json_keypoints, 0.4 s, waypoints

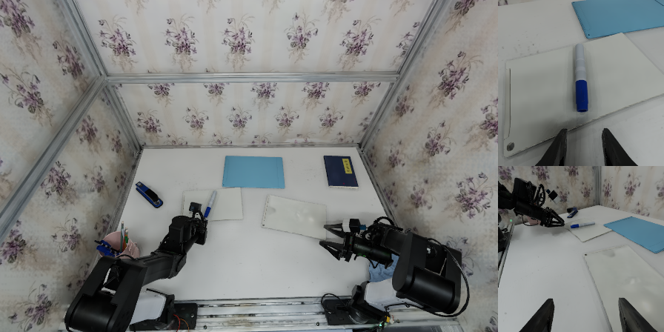R 210 -226 112, 43 89 -14, 89 -44 -9, 60. L 305 214 46, 81 -24 -54, -29 -96 0, 30. Camera -129 56 882, 65 -3 -76, -3 -100 2
{"right": {"points": [158.7, -332.8, 128.9, 174.6, -208.0, 115.8, 245.9, -243.5, 108.3]}, "left": {"points": [207.9, 242.9, 111.2, 297.4, 189.8, 46.3, 311.8, 238.1, 46.2]}}

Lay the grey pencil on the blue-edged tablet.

{"right": {"points": [158.6, -332.7, 128.8, 174.4, -207.8, 115.8, 246.1, -243.6, 108.3]}, "left": {"points": [249.1, 260.9, 139.1, 332.8, 228.2, 55.6, 339.9, 278.5, 58.5]}}
